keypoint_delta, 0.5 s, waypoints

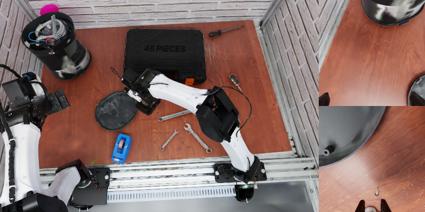R -34 812 295, -1 100 0, 57 0 82, 18. L -396 692 275, -20 83 52, 93 -1 37, 94. Camera 856, 1 94 35, 100 -1 0

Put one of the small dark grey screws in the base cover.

R504495500491499505500498509 L500500500
